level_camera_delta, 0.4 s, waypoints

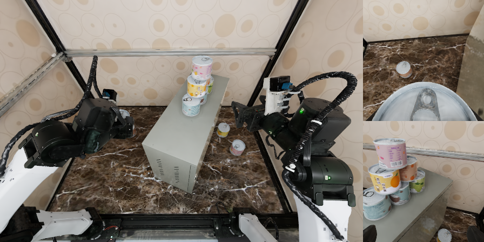R 209 305 333, -26 16 95, 97 -1 26, 97. L -215 401 339, 1 56 83, 100 5 -5, 73. Camera 799, 0 77 64, 100 0 0

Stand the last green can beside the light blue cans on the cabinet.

R511524493492504500501 L575463510503531493485
